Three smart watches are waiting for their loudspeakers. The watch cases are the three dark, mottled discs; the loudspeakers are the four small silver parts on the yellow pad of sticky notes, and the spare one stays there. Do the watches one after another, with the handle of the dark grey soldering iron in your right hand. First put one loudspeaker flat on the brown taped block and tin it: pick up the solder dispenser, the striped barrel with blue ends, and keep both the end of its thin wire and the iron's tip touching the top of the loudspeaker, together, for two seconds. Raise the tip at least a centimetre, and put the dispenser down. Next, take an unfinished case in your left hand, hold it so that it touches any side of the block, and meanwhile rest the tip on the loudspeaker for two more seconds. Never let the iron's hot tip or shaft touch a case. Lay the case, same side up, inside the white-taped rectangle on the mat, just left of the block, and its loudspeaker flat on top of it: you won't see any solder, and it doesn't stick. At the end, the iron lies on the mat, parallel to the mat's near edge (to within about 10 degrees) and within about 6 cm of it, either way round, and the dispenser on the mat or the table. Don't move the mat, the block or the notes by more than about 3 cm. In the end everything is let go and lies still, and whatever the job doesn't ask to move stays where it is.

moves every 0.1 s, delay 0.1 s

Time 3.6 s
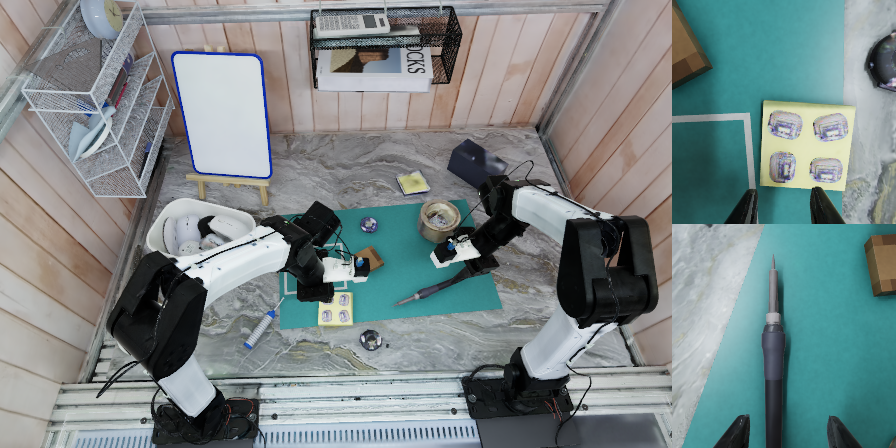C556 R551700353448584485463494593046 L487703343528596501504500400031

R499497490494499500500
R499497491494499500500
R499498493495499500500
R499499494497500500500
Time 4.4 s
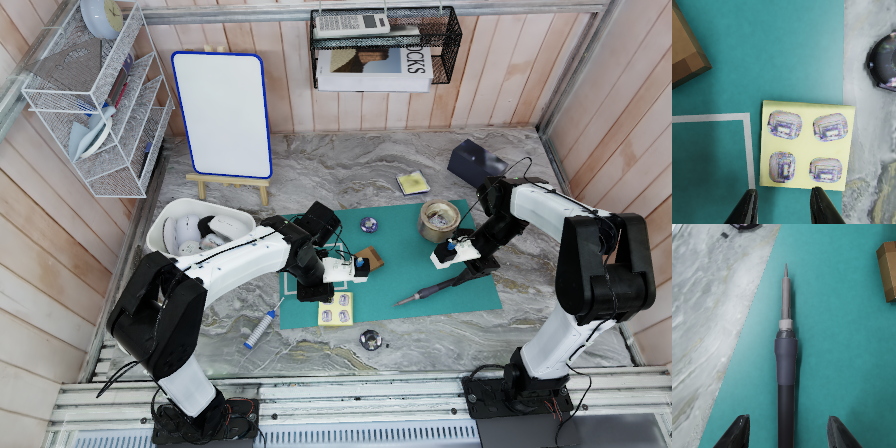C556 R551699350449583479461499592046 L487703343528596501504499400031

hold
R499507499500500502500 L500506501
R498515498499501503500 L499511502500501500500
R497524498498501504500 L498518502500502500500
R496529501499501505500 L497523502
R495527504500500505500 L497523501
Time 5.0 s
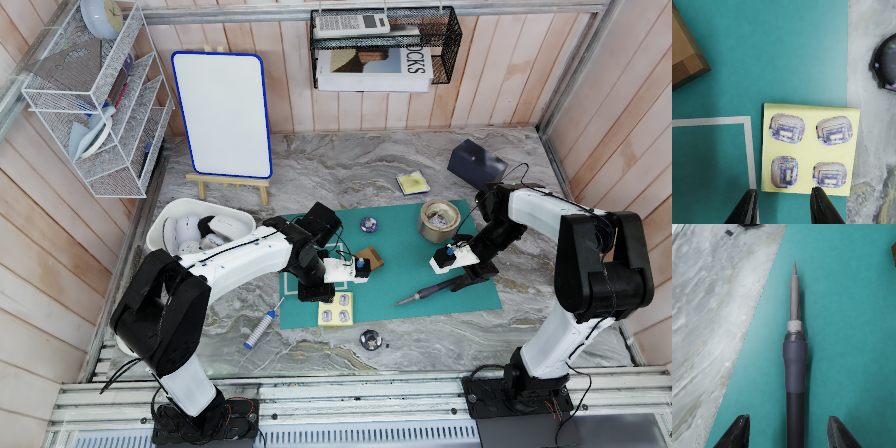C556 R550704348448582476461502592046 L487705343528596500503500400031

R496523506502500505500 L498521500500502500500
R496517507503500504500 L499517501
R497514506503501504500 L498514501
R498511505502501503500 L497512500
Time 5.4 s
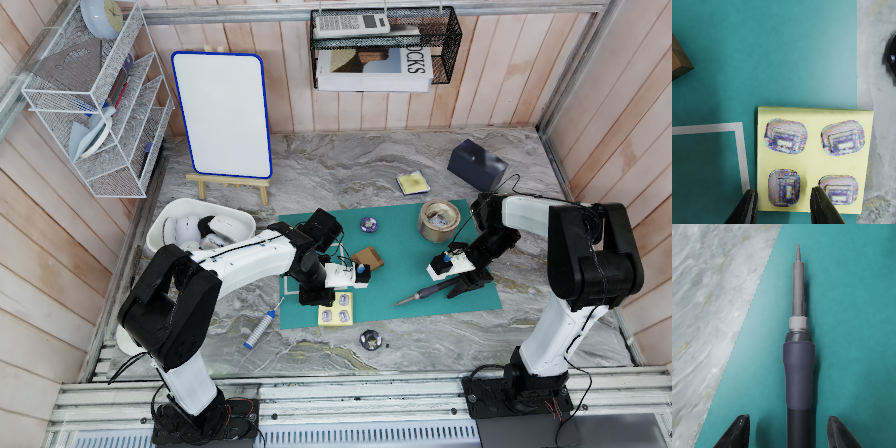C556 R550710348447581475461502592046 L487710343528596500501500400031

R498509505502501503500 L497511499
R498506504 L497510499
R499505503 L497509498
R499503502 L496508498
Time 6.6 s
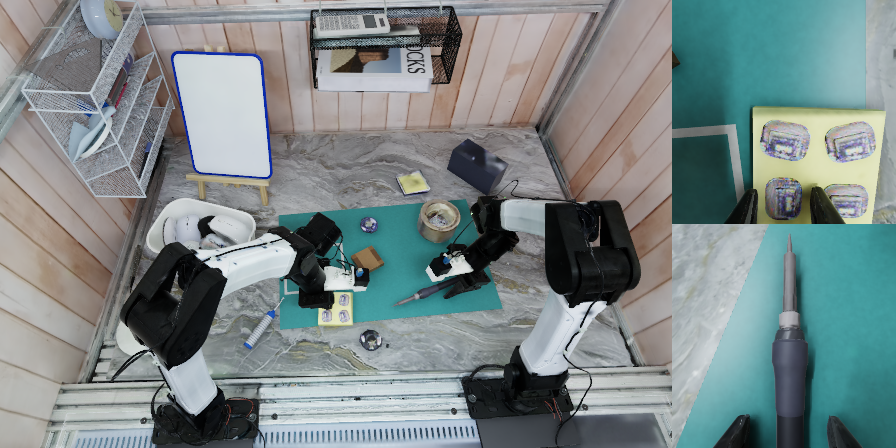C556 R549713349444580477461499592046 L487713343528596500500500400031

hold
hold
R501500500499500499460 L499500499500500500479
R501500500499500499460 L500500499500500500479
R501499500500500499476 L499501499499500500489
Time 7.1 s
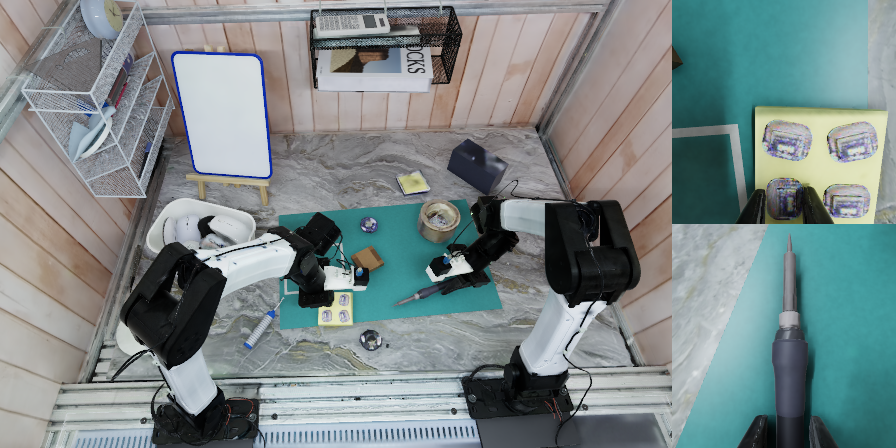C556 R549713349444580477462499592020 L487713343528596500501500400020

R501499500500500499487 L499500499499500500492
R501499500500500499487 L500500499499500500492
R501499500500500499487 L500500498500500500492
L500500498
L500500499
L499500499
L499500499
hold
R500492500 L500493498
R500485500 L500486498
R500466500 L502471499
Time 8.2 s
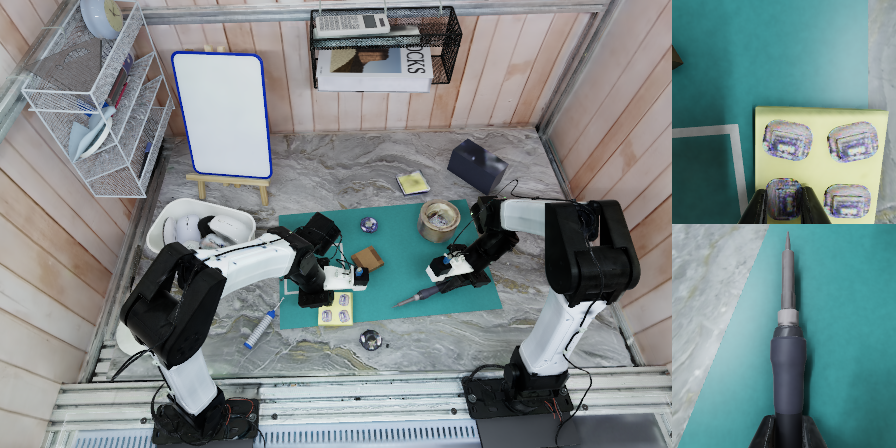C556 R549713349445580476461501592015 L487713343528596500501500400019

R500449501501502500490 L505455501500498499490
R505445500502509497490 L517453515502490497490
R509450496501516495490 L526459527503483495490
R519465492500528489490 L539474540503470495490
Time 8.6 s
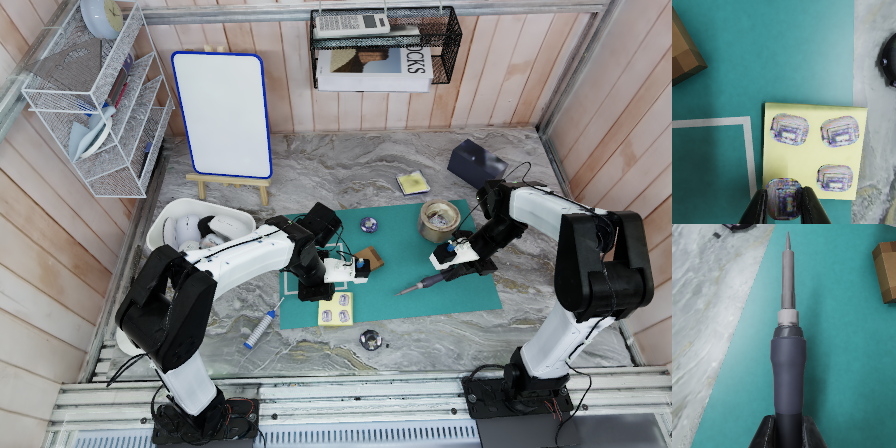C556 R550700351446582482464497593015 L488704345529596500505499400019

R525475494499537485490 L548487550502460495490
R528483495498542483490 L551495555502456495490
R528488498497543482490 L550495558504455495490
R524493501496538485490 L540495551505460496490
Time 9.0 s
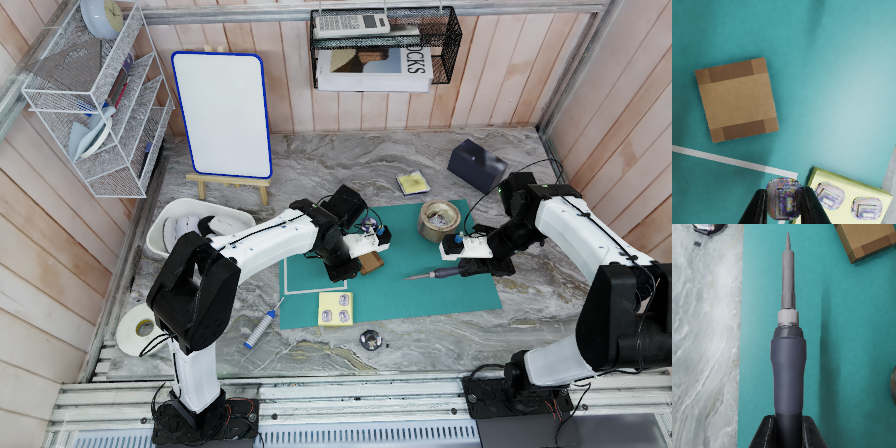C556 R557690349456590500495498600015 L501703357529595509537498407019

R521495502496533487490 L533498543505467497490
R515498502497524491490 L518507528503477500490
R511498503499518493490 L510513518502485502490
R506497504501511496490 L505512512502491502490
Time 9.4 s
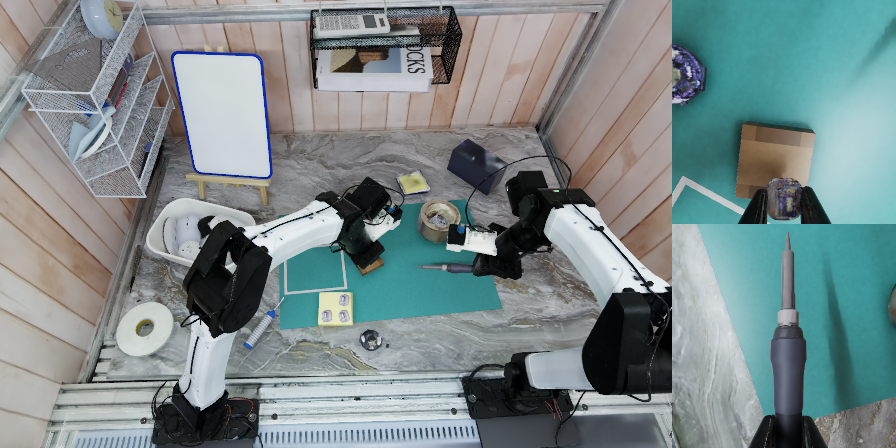C556 R563688348469595506525502597015 L509706367526595517561497421019

R503497505503507498490 L506508510502494502490
R500497506504504500490 L507503510503496501490
R499496506504502501490 L508502510504498500490
R498497506504501501490 L508499510504498500490
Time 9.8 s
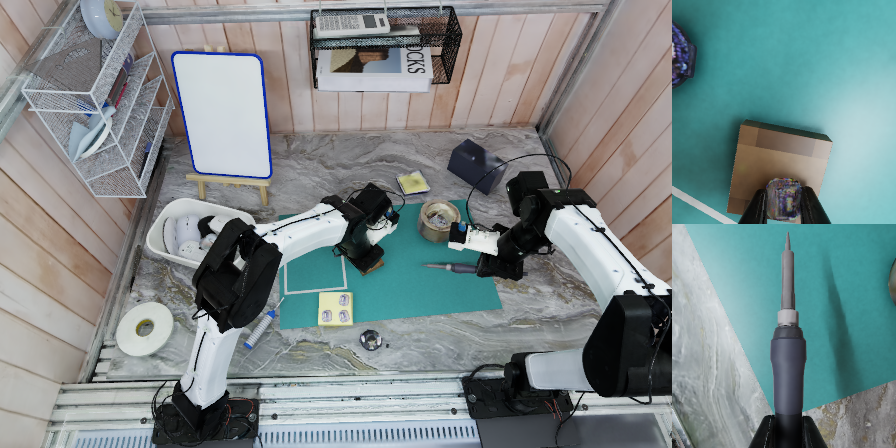C556 R564689348473596506532503595015 L508711367522596515565497424019

R498497506504501501490 L508499509504499500490
R498497506504500501490 L508499509504499500490
R498498506504500501490 L508499509504499500490
R498499505 L508499509504499500490
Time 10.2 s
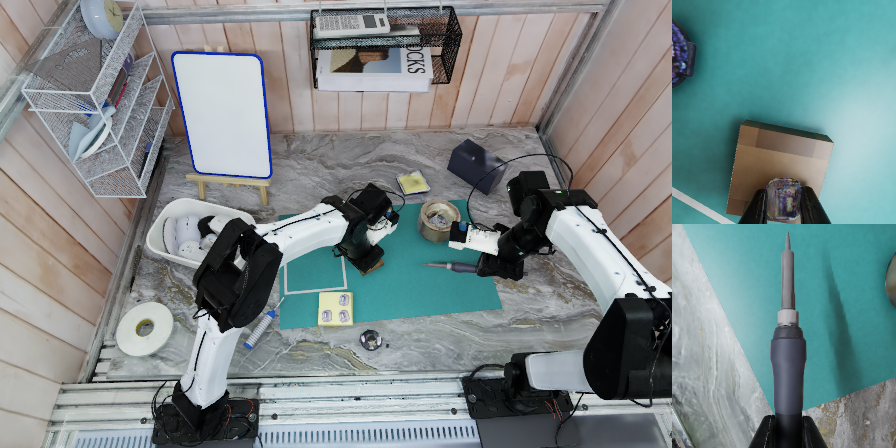C556 R564688348473596507532502595015 L508711367522596515566496425019

R498500503 L508499509504499500490
L508499509504499500490
L508499509504499500490
R499501499 L506499508504499500490
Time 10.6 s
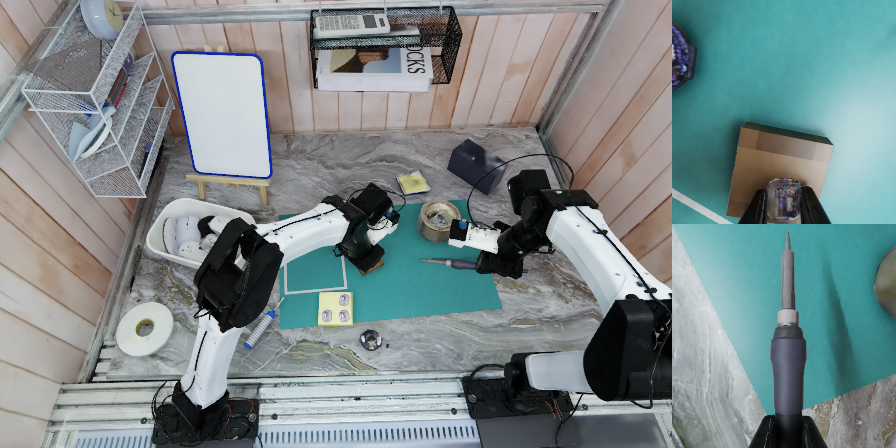C556 R564688349473596510533500595015 L509711367522596515566497425019

R499501498 L504499506503499500490
R499500498 L502499505
L502499504
L501499502
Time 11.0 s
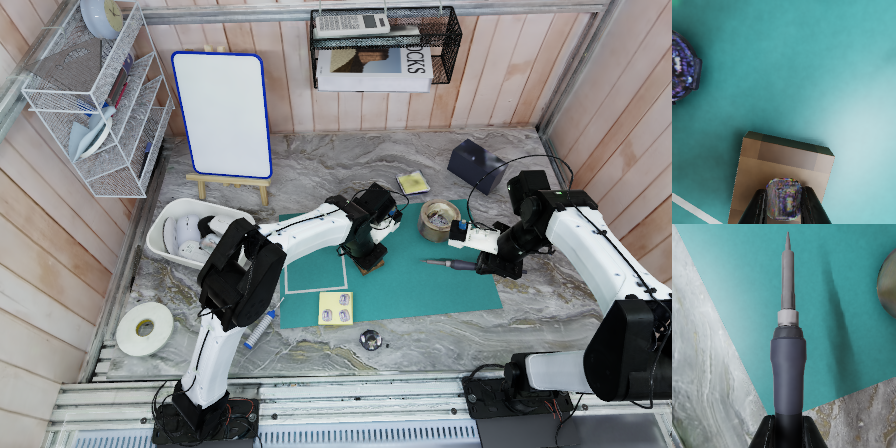C556 R564688349473596510533500595015 L510711369521596518566499425019

hold
hold
hold
hold
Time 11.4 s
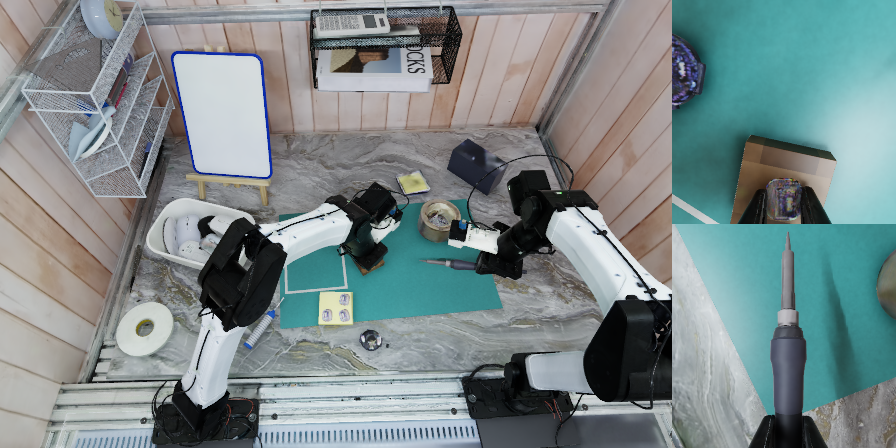C556 R564688349472596510532500595015 L510711369521596519567500425019

hold
L499500499500500500516
L499499499500500500516
L499499499499500500512
L498499498
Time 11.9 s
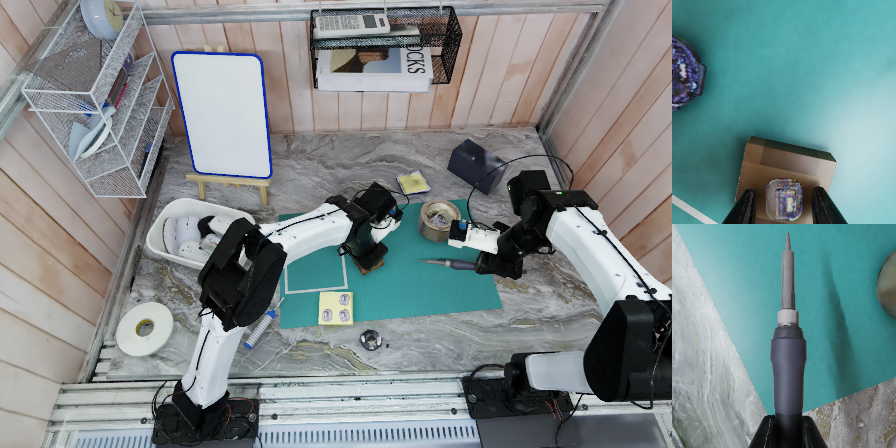C556 R564688349472596510532500595015 L510711370521596519567500425033

L498492498
L498485498
L493472494
L488460491501499499500
L470462478503496497500
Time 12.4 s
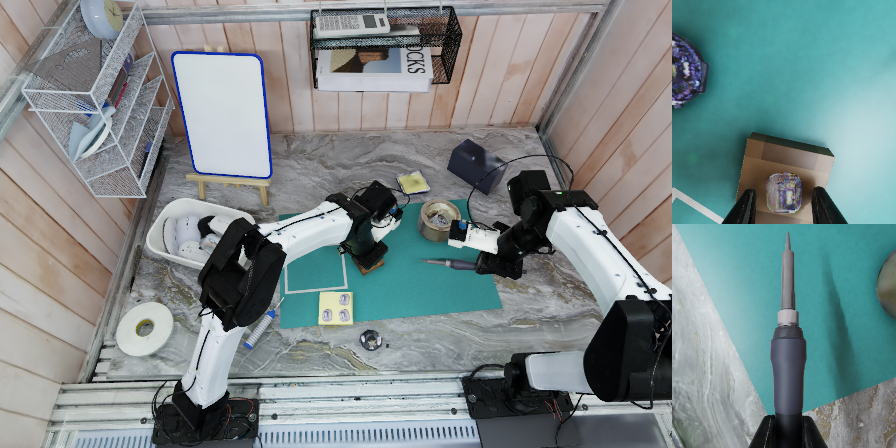C556 R564688349472596510532500595015 L510710369520596518567500425033

L455465469505494494500
L438476458507491493500
L436483460509489491500
L434487463511488489500
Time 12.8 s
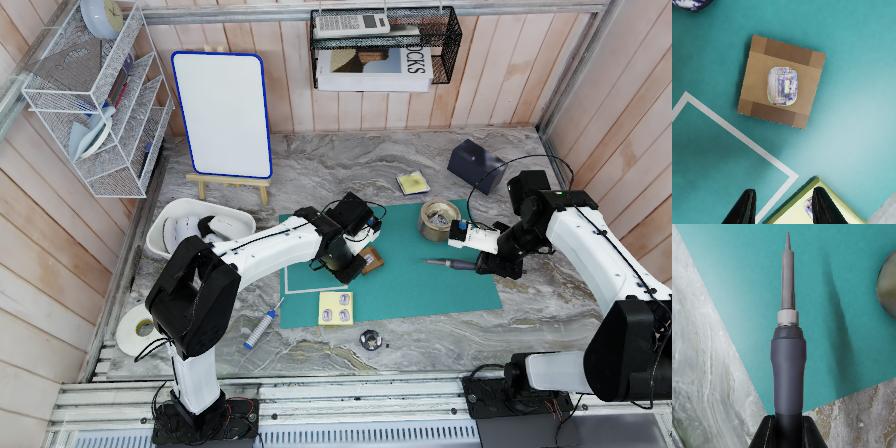C556 R564688349472596510532500595015 L495703355522596520570499428033

L436487465513488489500
L437487465514488489500
L436489464514489490500
L438492465513489491500
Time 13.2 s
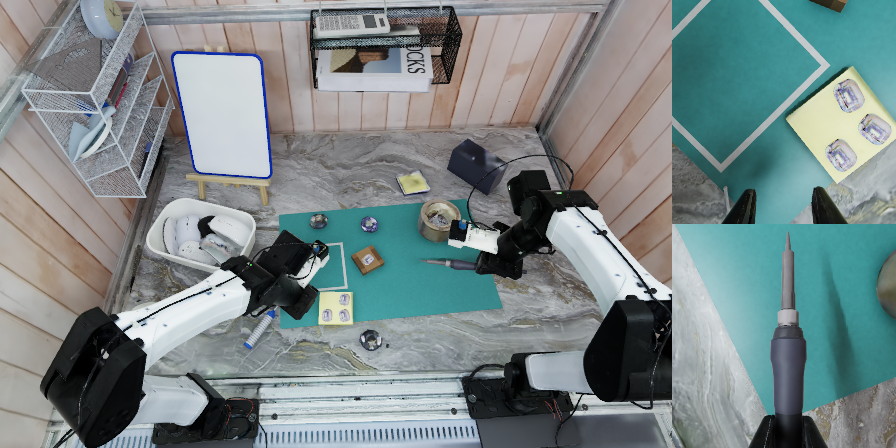C556 R564688349472596510532500595015 L472701339527591532578499437033

L441495464511490493500
L452503467507494496500
L461513469502497499500
L478520477
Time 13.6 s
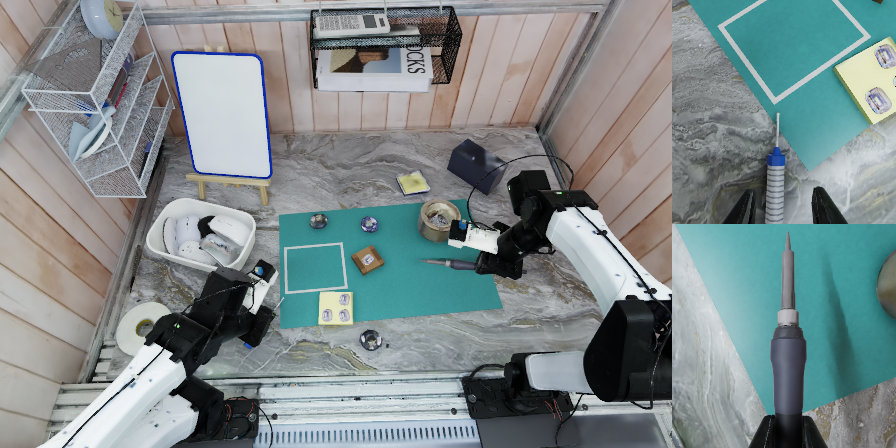C556 R564688349472596510532500595015 L453697331529581551586501449033

L490524482496503501500
L500516489497505500500
L502508494499504499500
L502502497500503498500
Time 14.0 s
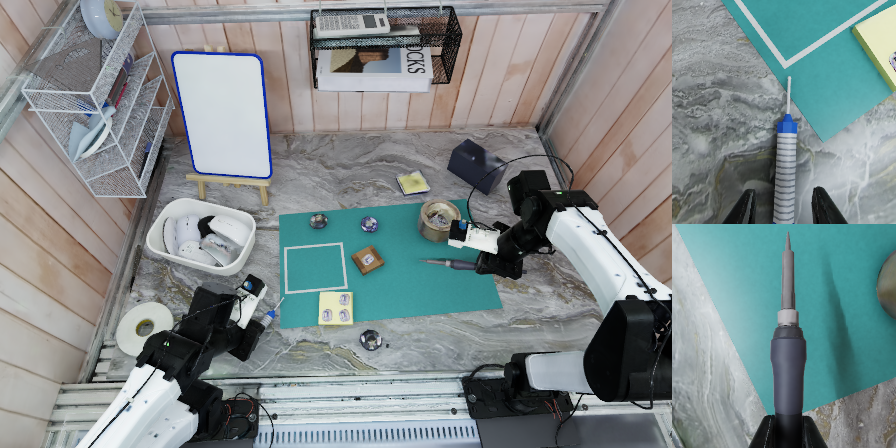C556 R564688349472596510532500595015 L448702326527583549586501450033

L502502497
L502502498
L502502497
L501501498
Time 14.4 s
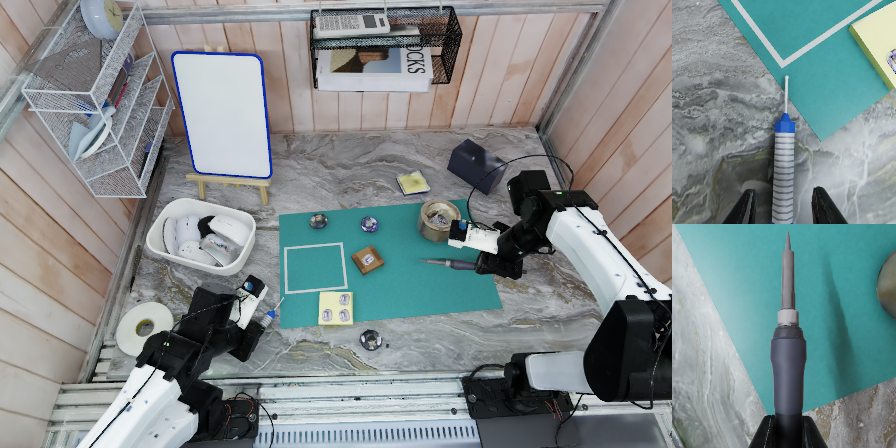C556 R564688349472596510532500595015 L449703326528583548586501449033

hold
hold
hold
hold
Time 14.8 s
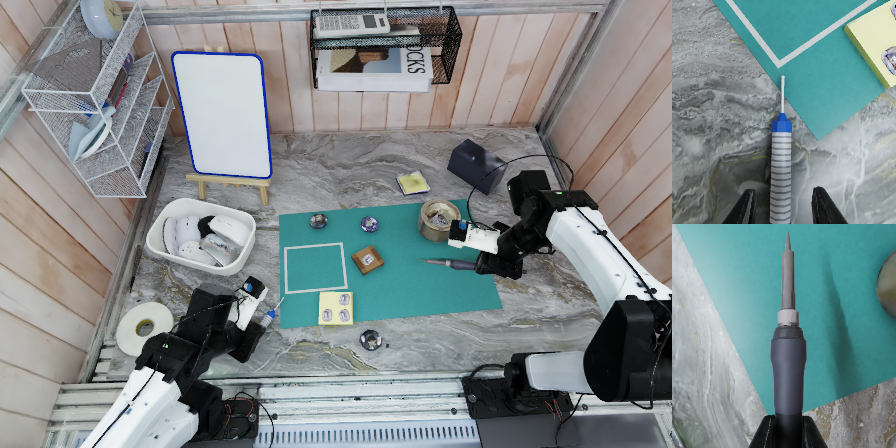C556 R564688349472596510532500595015 L449703326530583548585500448033

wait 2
L499506500
L497513500
L497518501
L498518504502501500500
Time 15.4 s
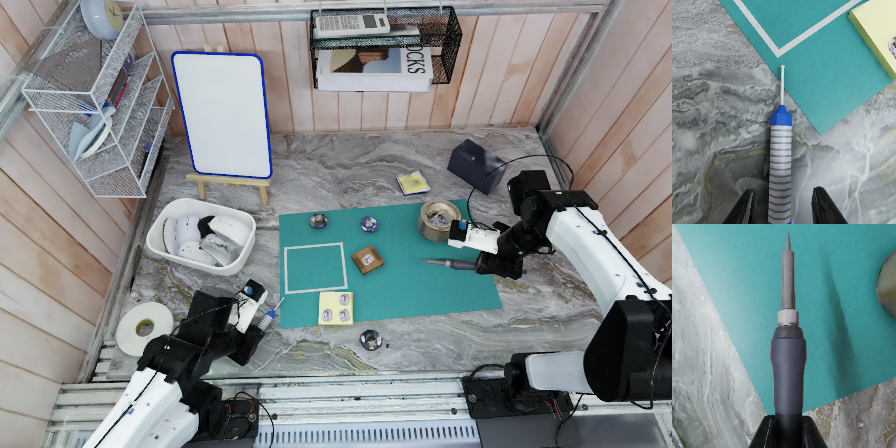C556 R564688349472596510532500595015 L448706324529584546586499448033

L502513507503502499500
L503510508504502499500
L503506508504502499500
L503504507504501499500
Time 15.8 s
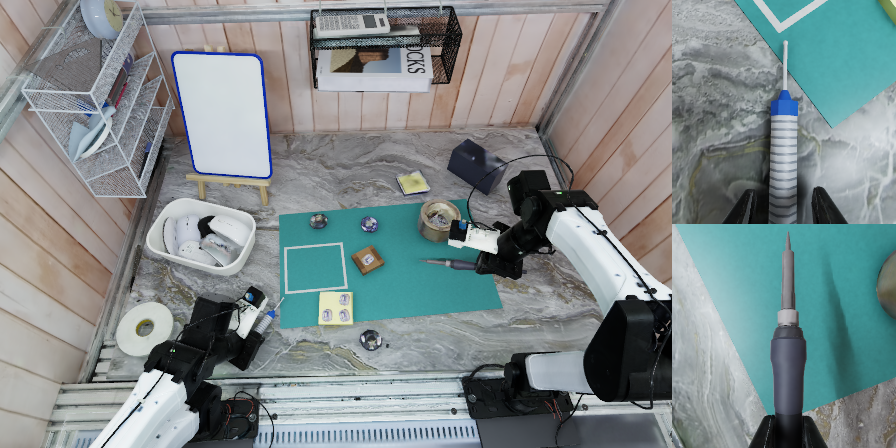C556 R564688349472596510532500595015 L447712324528584545585500448033

L503502507503501499500
L503502506
L503500505
L502499505
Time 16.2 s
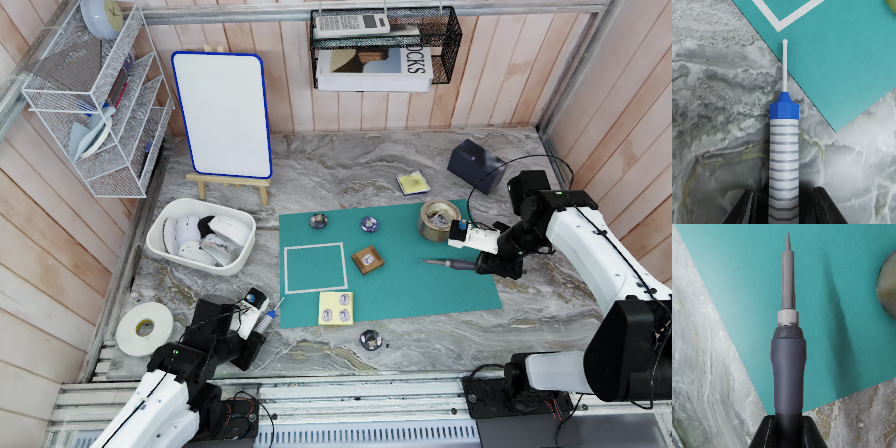C556 R564688349472596510532500595015 L447714325529584546585500447033

L502498504
L502498504
L501499503
L501499503
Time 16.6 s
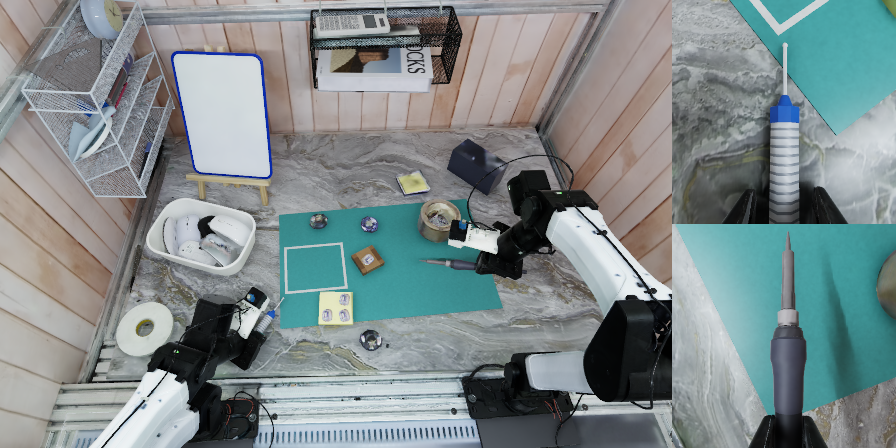C556 R564688349472596510532500595015 L448714325529583547585500447033

L501499502501500499466
L500500501500500500466
L500500500500500500485
L500500500500500500484
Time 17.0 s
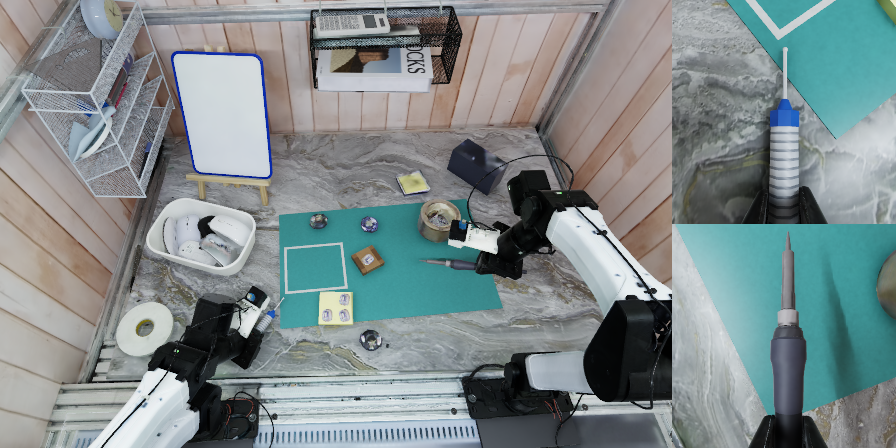C556 R564688349472596510532500595015 L448714326530583547585500447016

L500500500500500500484
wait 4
L500492500
L500484500
L501463500
L502443502
R496501502 L513440508500502501490
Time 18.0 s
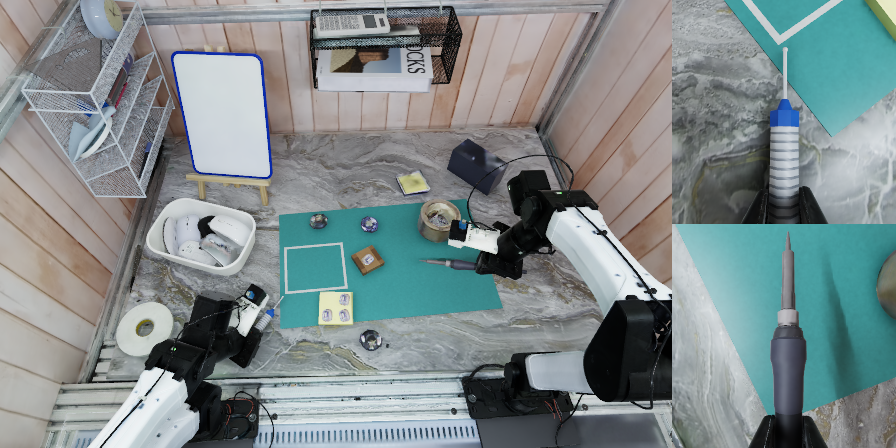C556 R564688349472596510532500595015 L448708326530583548585500447016

R492502504 L521451509496503502490
R480504508501500500490 L539477517490507506490
R470506512 L551491529488507508490
R461509517501503501490 L563496541491508509490
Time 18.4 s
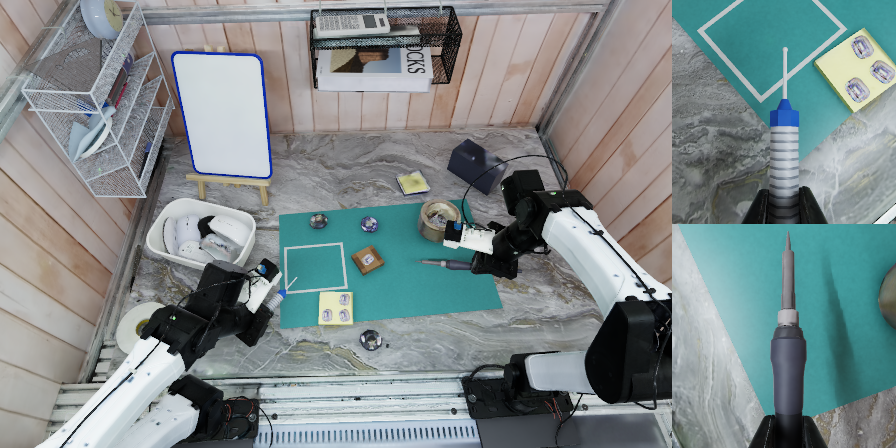C556 R560688349471595510530499596015 L458695330533586540579498438016

R459512521501505501490 L570491551496508507490
R459513525503506501490 L570485553500508505490
R459513527504506500490 L568484551500508504490
R466514526504506500490 L552495538500506504490
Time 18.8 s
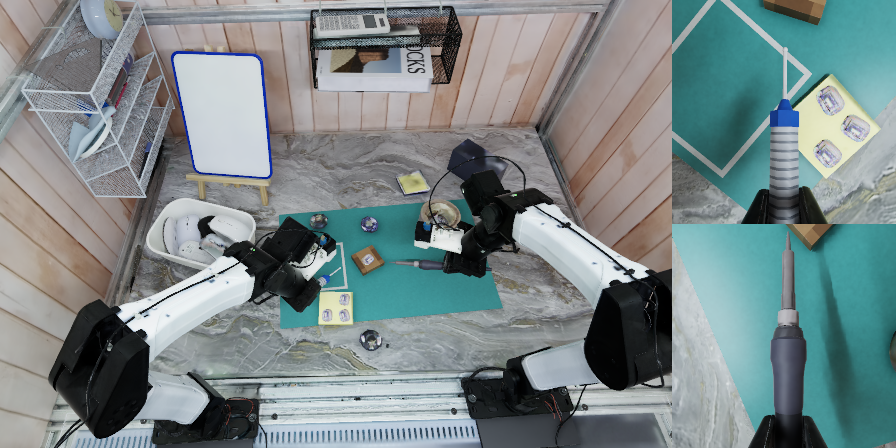C556 R547692352470595508527500596015 L480696344528593524571497429016

R472516524504507500490 L535509524499505506490
R483514519504507500490 L514515507498503506490
R489512515503505500490 L506514503500502504490
R495509511502504500490 L502504502
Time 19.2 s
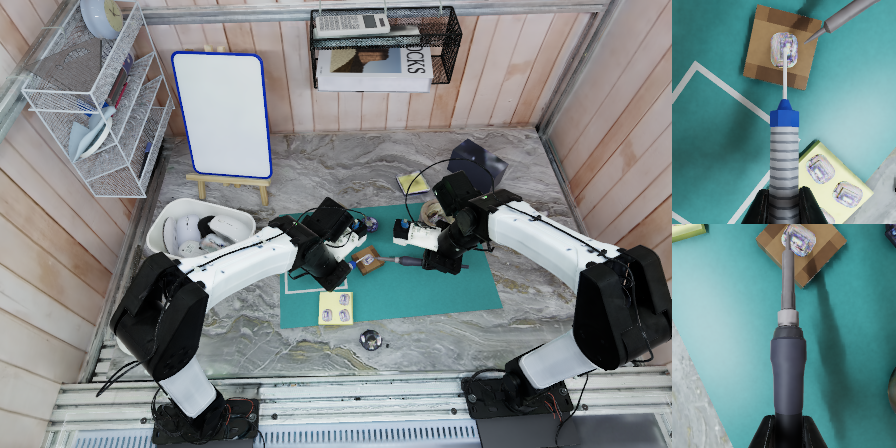C556 R538695356470595511529498596015 L491700352526594520567497426016

R498509507501503499490 L503500503503500501490
R499508504500503499490 L501500501
R500508503
R500508502
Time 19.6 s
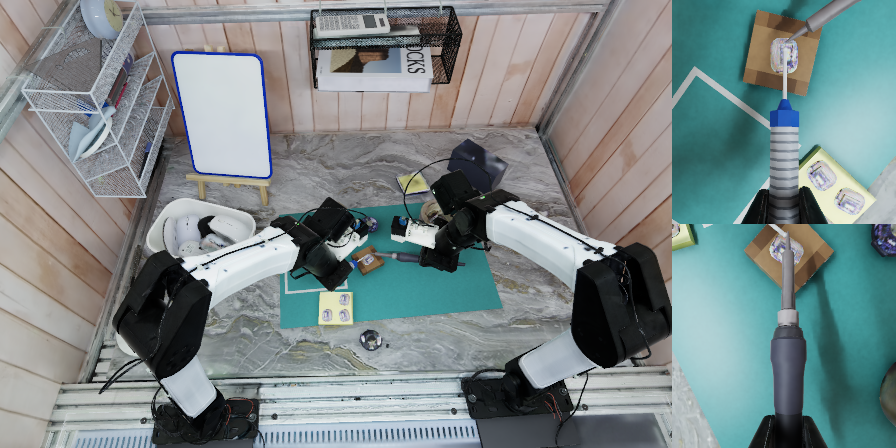C556 R537696358469594513531497595015 L492700353527594521567498426016

R500508501 L499501499
R501507501 L499501499
R501505500
R501503500
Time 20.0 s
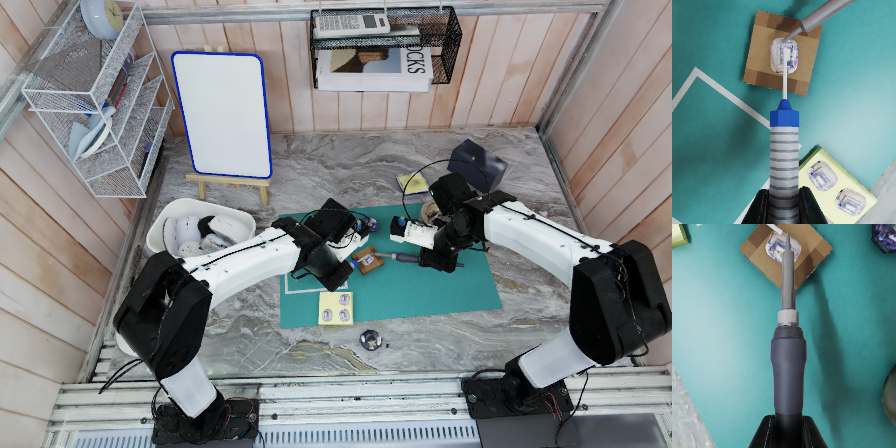C556 R537697358470595513532497595015 L492700353526594522567499425016

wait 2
L500501498
hold
R500504500499499499490 L500505499498500501490
R500508501498499498490 L499508499498500502490
R500510500497500498490 L499511499497500503490
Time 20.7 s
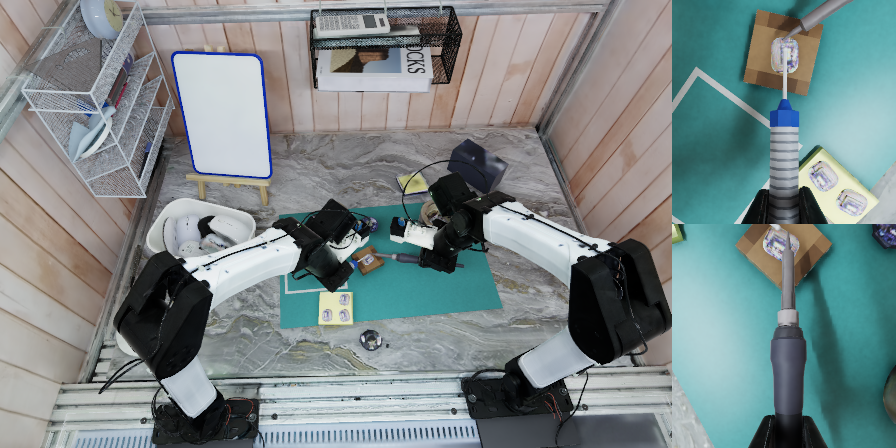C556 R537698359471595513533498594015 L492701353525594522567500425016

R500509500497500498490 L499510499497500503490
R500505501 L499508499498500502490
R500503501499500499490 L500505500498500502490
R500502500 L500504500
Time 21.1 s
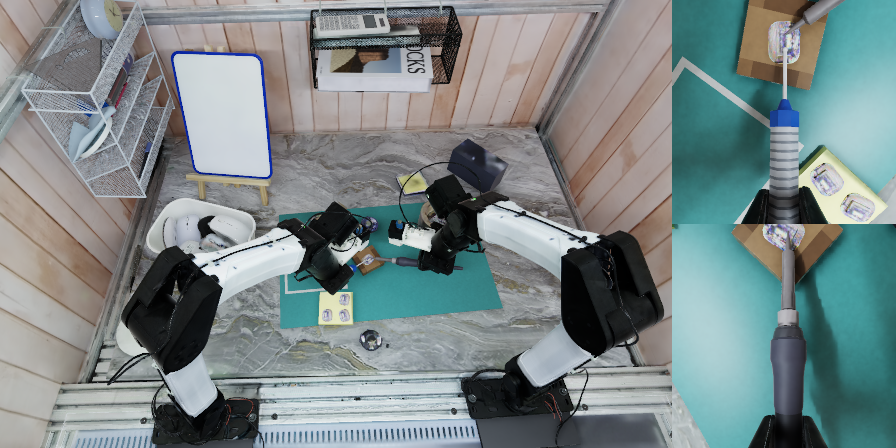C556 R537701358473596510533500594015 L492704353522595520567500425016

L500505500
L500505500
L500505500
L500505500
L499505499
L499505499
L499505499
L498505498
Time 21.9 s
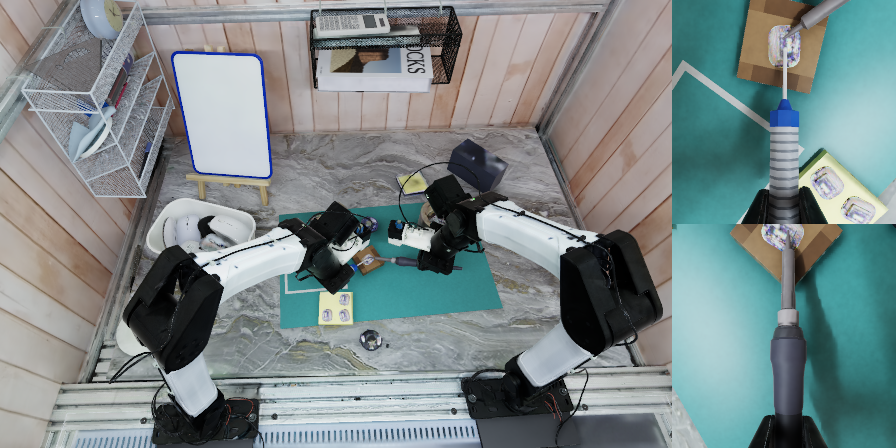C556 R537702359473596510533500594015 L492704353523595520567500425016

L498504497
L497504497
L497504497
L497504497
L497504496
L497504497
L497503497
L498503498
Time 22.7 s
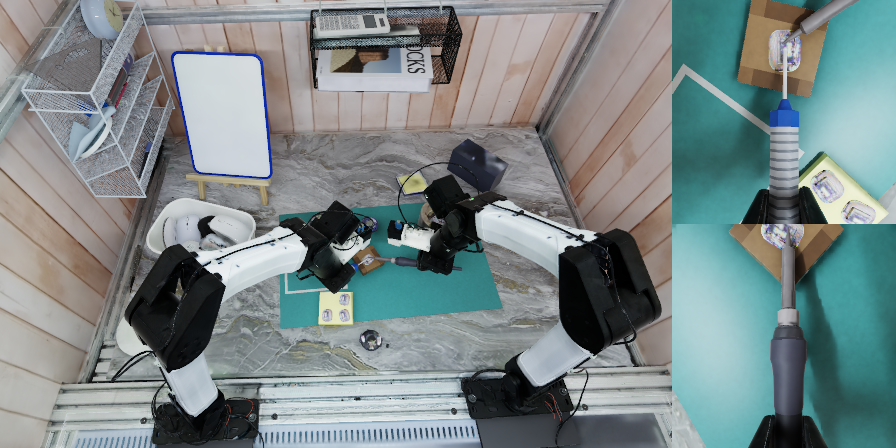C556 R537702359473596510533500594015 L493704354523595520567500425016

L498503498
L497503498
L497503498
L497503497
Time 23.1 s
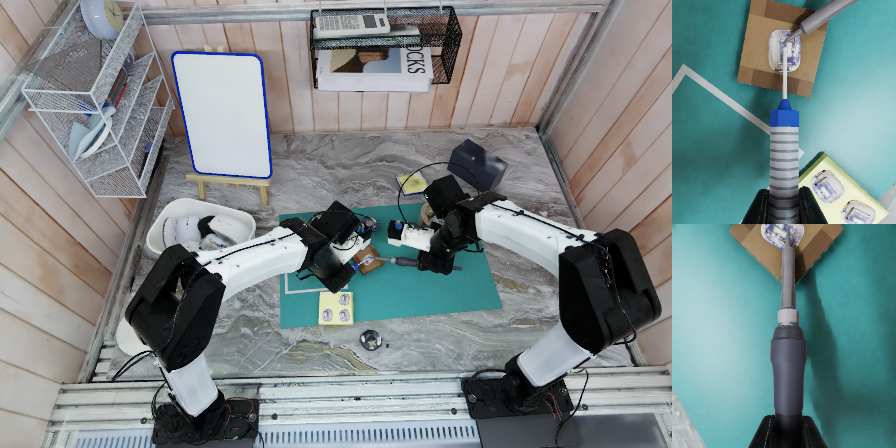C556 R537702359473596510533500594015 L493704354523595520567500425016

L497503497
L498503498
L497503497
L497503498
